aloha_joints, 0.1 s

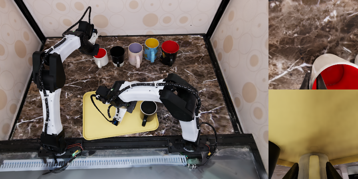R joints 66 111 76 -58 25 -83, 203 -21 48, 36 -20 -91, 50 87 1, 46. L joints -13 131 111 -42 1 3, 542 182 69, 44 -11 -89, -27 -96 -1, 10. Camera -167 -45 821, 51 -1 -86, -3 -100 -1
[-0.220, 2.295, 1.939, -0.742, 0.011, 0.061, 0.11, 1.149, 1.930, 1.333, -1.013, 0.432, -1.454, 0.49]

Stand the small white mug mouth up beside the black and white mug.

[-0.220, 2.299, 1.948, -0.749, 0.011, 0.061, 0.00, 1.146, 1.960, 1.334, -0.997, 0.441, -1.467, 0.49]
